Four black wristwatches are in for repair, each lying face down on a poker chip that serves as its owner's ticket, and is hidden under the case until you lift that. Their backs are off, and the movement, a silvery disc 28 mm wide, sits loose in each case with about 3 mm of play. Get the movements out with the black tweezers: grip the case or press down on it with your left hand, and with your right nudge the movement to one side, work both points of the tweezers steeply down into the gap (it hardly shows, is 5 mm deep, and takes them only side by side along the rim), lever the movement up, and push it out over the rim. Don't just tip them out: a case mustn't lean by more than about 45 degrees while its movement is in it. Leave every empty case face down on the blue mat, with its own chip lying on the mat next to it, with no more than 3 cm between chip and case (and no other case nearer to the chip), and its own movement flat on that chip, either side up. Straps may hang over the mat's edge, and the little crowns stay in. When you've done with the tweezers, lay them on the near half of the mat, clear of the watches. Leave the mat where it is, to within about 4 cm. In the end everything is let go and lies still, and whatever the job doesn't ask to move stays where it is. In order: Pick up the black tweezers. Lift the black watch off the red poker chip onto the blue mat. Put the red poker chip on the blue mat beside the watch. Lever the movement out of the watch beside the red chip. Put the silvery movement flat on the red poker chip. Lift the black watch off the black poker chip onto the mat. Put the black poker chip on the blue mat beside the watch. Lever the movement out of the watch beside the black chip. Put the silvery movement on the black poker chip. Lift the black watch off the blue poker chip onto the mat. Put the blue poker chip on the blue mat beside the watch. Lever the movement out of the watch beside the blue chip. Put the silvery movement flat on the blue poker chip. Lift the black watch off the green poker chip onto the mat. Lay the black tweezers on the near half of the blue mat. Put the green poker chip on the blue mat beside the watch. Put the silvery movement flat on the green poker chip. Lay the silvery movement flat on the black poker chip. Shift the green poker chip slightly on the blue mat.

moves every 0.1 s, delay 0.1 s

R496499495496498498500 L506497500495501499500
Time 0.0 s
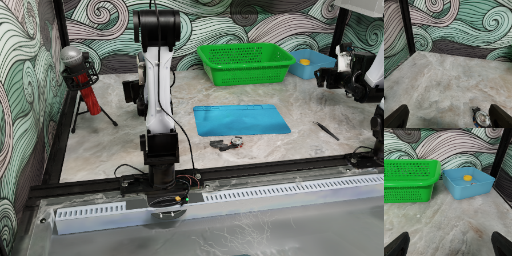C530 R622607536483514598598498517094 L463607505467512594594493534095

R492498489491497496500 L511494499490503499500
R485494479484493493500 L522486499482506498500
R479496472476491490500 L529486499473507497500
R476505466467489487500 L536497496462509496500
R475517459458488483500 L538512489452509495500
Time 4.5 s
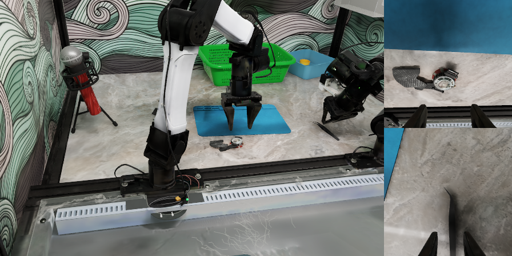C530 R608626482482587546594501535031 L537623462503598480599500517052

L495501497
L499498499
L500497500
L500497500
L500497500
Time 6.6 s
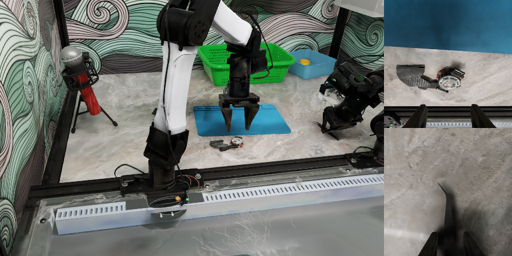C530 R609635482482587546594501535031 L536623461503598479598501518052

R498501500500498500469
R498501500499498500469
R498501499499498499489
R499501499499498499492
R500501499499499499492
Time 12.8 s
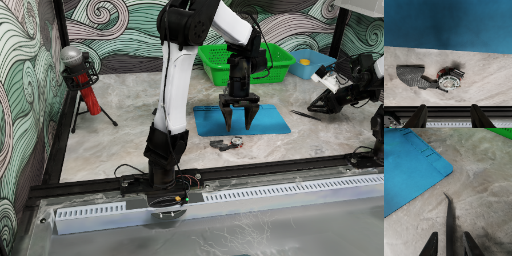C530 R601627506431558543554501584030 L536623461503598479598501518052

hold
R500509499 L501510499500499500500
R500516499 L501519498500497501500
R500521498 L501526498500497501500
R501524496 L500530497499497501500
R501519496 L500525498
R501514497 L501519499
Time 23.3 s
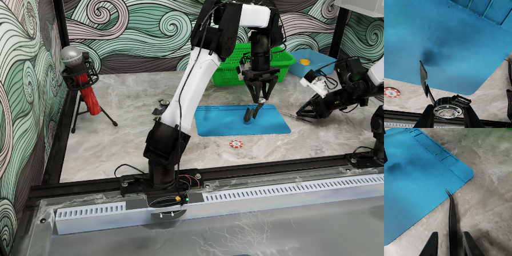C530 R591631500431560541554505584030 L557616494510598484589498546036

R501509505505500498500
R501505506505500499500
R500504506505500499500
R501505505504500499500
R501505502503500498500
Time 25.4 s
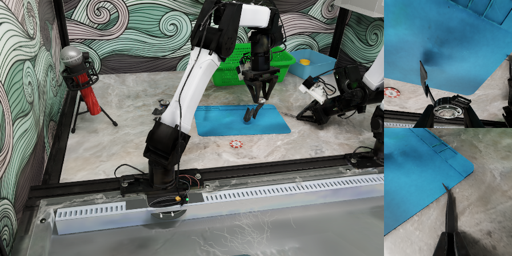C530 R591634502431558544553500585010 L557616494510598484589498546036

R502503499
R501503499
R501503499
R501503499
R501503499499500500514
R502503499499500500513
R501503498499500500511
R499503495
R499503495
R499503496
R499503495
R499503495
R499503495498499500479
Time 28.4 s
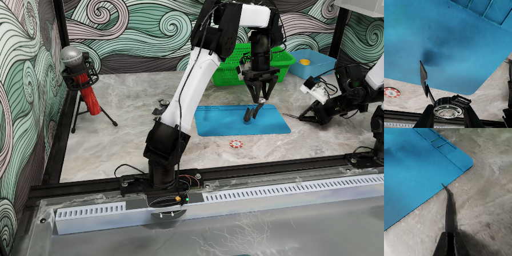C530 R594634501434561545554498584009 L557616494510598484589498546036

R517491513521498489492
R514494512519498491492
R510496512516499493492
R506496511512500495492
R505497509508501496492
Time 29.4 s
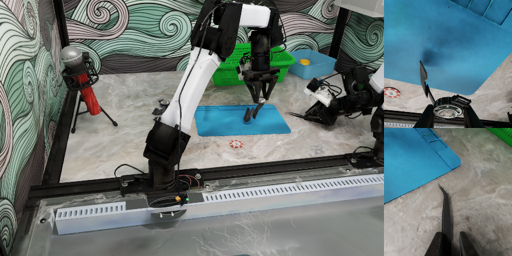C530 R598633503439558554552477582022 L557616494510598484589498546036

R501499502
R501499502498500502500
R502499502494500505500
R502499502488500509500
R500498502483500512500
R498499501484499511500
R497499499487499510500
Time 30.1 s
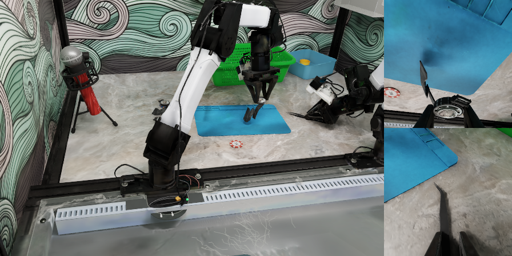C530 R600634504435559548554491584022 L557616494510598484589498546036

R497502498492499507500
R496503499495499505500
R496503499497499503500
R498502499497500502500
R500502499
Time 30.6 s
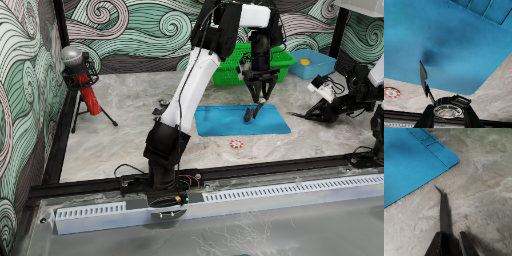C530 R599634505431557545553498585022 L557616494510598484589498546036

R500502499
R499502498
R499502498
R499502498
R500502499
R500502498497500501478
R500502498497500501478
R500502500498501500492
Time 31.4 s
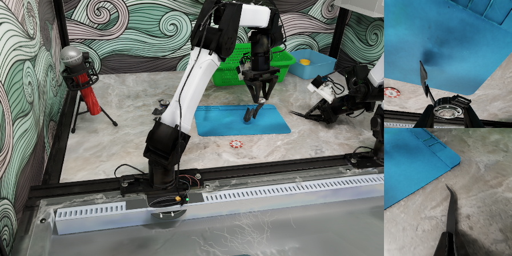C530 R599634504431557544553499585008 L557616494510598484589498546036

R500502500498501500493
R500502500498501500493
R501502500
R501502501
R500502500
R500502500
R500502500
R501502501
R501502501
R501502501
R500493500 L504500509499498500500
R500483500 L508500517499495500500
R499474500500500498493 L514512529498490500500
R496466503503499497493 L513532533494484502500
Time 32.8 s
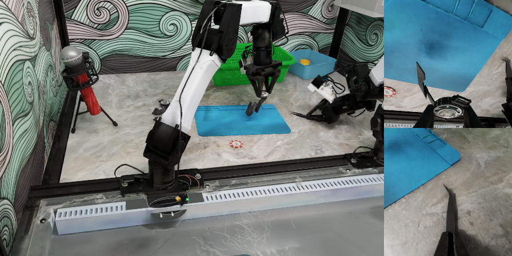C530 R600634502434562542555502584008 L562610500515598490588491547036

R489461507511496491493 L505553521489483505500
R484459509518492486493 L498562506487484506500
R481460508523490479493 L495553495489489506500
R482460510527490474493 L499542496493493503500
R482459512529491472493 L502532501497495501500
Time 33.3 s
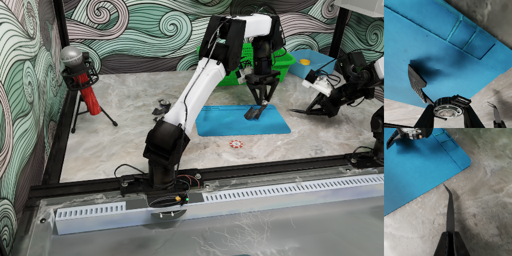C530 R595627498445572542542480588008 L562624505512598485580500561036

R484457514531492472493 L502530501497497500500
R485459514532492472493 L501524500497498500500
R484459513533492472493 L501520499497498500500
R482461510534492474493 L501517498497498500500
R480463508534493475493 L500516497496498501500
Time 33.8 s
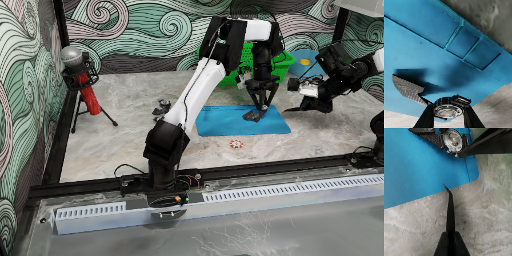C530 R590622495468577555506443582008 L563628505512598486579499562036

R479467505533493476493 L500515497496499501500
R477469503533493477493 L499514497496499501500
R475470501533493479493 L499514498497499501500
R474472498532493481493 L499513498497499501500
R474473498528495486493 L498511498
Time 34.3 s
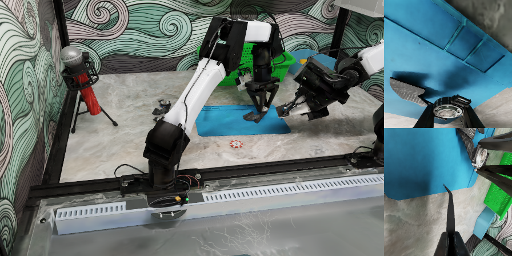C530 R586622490488565575460428556008 L563630505513598484578500562036

R474473499525496490493 L498507499
R478475502517499499493 L498503499
R481476504511500505493
R483477505507501510493
R482479504504501511493
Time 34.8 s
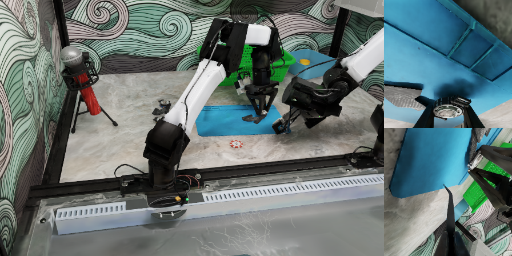C530 R584620489495552586444428540008 L562632505512598482578502563036

R480481503503500512493
R480482502502500512493
R482484502502500511493
R487489501501500509493
R492493500501500506493
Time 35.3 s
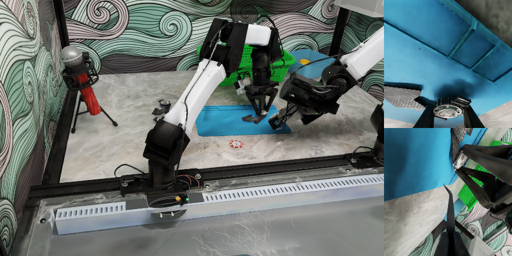C530 R580617490492549587449423539008 L562632504512598482578502563036

R496497500500500504493
R498499500
hold
hold
hold
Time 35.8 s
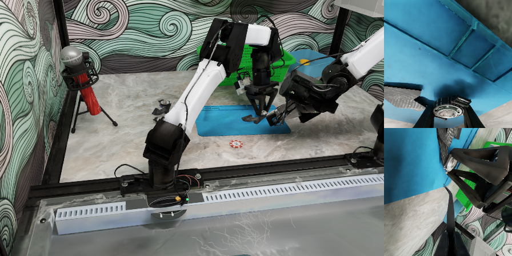C530 R579616490490548587451421538008 L562632504512598482578502563036

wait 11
L501500501
L501504501
L502507501
L502510502
L502510502
L502510501
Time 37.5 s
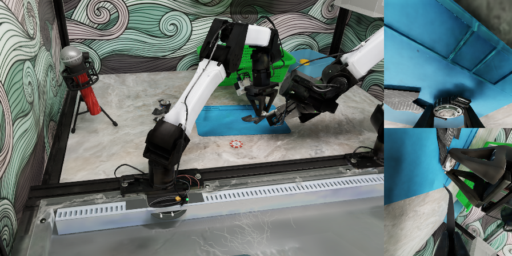C530 R579616489490548587452421538008 L563633505512598483578501563036

L501511501
L501511500
L501511500
L501511500
L501512500
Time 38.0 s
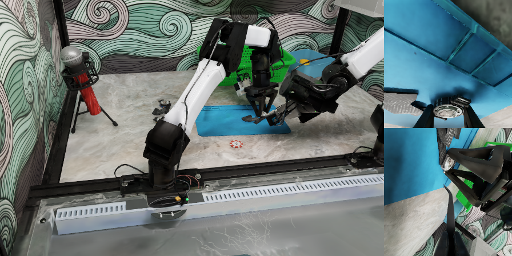C530 R579616489490549587452421538008 L563634505513598483578501563036

L501512500
L501512500
L501512500
L501513500
L501513500
L502513500
L501513500
L501514500
L501514499
L501514499
L501514499
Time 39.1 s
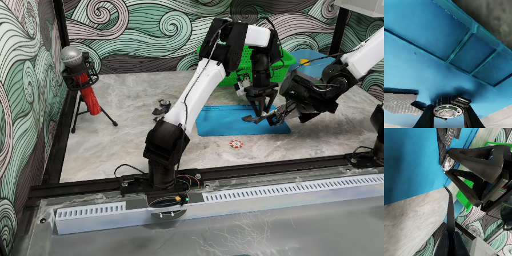C530 R579616489490549587452421538008 L563634505513598483578501563036

L501514499
L501513499
L501514499
L501514499
R497501503 L501514499
R493502507 L501514499
R488503510 L501514499
R485504512 L501514499
R483502511 L501514499
R484501509 L501514499
R485501508 L501514499
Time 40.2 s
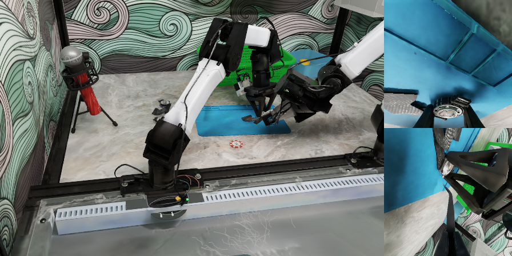C530 R576617493491549587451422539008 L563634505513598483578501563036

R486502507 L501514499
R488504506 L501515499
R491504504 L501515499
R494504502 L501514499
R496504501 L501514499
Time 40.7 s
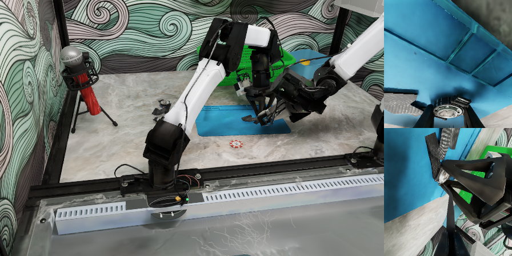C530 R574618494491549587452422539008 L563634505513598483578501563036

R497504501 L501514499
R498504501 L501514499
R499504501 L501514499
R499504500 L501515499
R500504500 L501515499
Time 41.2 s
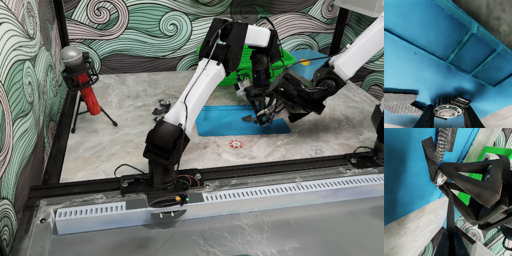C530 R573619494490548587452421538008 L563634505513598483578501563036

R501503500 L501514499
R501502500 L501514499
R502502500 L501514499
R502502500 L501514499
R502502500 L501514499
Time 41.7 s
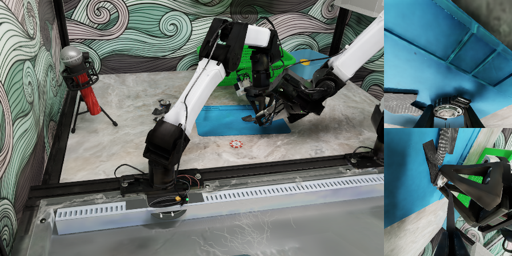C530 R573619494490548587452421538008 L563634505513598483578501563036

L501514499
L501514499
L501515499
L501515499
R501501499 L501514499
R502502499 L501515499
R502502499 L501514499
R502502499 L501514499
R501502498 L501514499
